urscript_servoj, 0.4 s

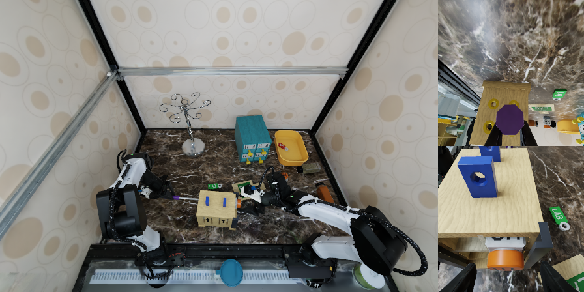R joints 35 73 29 0 -42 -31, 187 -38 112, 6 86 -51, 100 -8 -3, 66. L joints 13 90 62 -79 28 -69, 214 277 120, -12 -52 -85, 99 -8 -9, 17. Camera -137 68 883, 65 0 -76, 0 -100 1
servoj([0.6075, 1.2824, 0.5103, 0.0063, -0.7294, -0.5462]) # right
rq_move(75) # right
servoj([0.2286, 1.5636, 1.0889, -1.3775, 0.4845, -1.2078]) # left
rq_move(207) # left

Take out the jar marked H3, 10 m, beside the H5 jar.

servoj([0.6197, 1.2951, 0.4872, 0.0594, -0.7173, -0.5274]) # right
rq_move(76) # right
servoj([0.2286, 1.5636, 1.0889, -1.3775, 0.4832, -1.2078]) # left
rq_move(255) # left
